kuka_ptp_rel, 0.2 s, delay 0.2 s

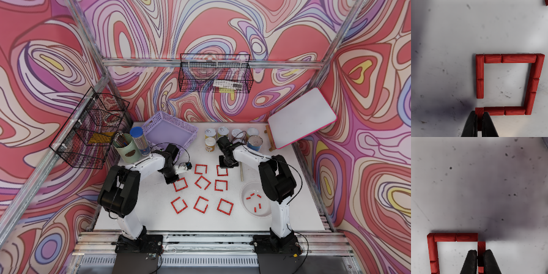R joints 29 118 84 -44 6 25, 387 -111 31, 24 0 -97, 4 -100 1, 6. L joints -20 102 63 -47 5 47, 298 184 32, 4 -10 -99, -92 -40 0, 6. Camera -101 17 896, 63 0 -78, 0 -100 1

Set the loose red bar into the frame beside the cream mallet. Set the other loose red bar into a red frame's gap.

R: PTP_REL {A1 -0.01, A2 0.00, A3 -0.18, A4 0.00, A5 -0.29, A6 -0.14}
R: GRIP(0.0)
L: PTP_REL {A1 0.05, A2 0.00, A3 -0.08, A4 0.05, A5 0.00, A6 0.04}
L: GRIP(0.0)
